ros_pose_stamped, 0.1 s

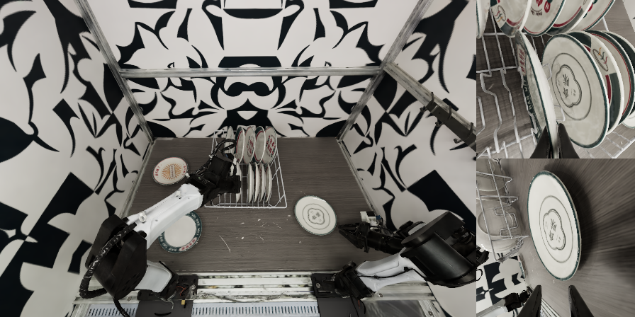R 177 -357 62, 52 67 -53, -33 -42 -85, 25. L 339 59 153, 48 -48 -73, -28 -88 39, 5. Camera -53 68 803, 63 -1 -78, -1 -100 1
right_pose: {position: {x: 0.1773, y: -0.3565, z: 0.0620}, orientation: {x: -0.827, y: 0.286, z: -0.155, w: 0.458}}
right_gripper: {position: 0.0252}
left_pose: {position: {x: 0.3392, y: 0.0591, z: 0.1534}, orientation: {x: 0.926, y: -0.081, z: 0.282, w: 0.236}}
left_gripper: {position: 0.0051}

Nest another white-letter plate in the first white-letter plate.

right_pose: {position: {x: 0.1770, y: -0.3564, z: 0.0618}, orientation: {x: -0.827, y: 0.286, z: -0.155, w: 0.458}}
right_gripper: {position: 0.0265}
left_pose: {position: {x: 0.3392, y: 0.0637, z: 0.1574}, orientation: {x: 0.922, y: -0.076, z: 0.283, w: 0.254}}
left_gripper: {position: 0.0000}
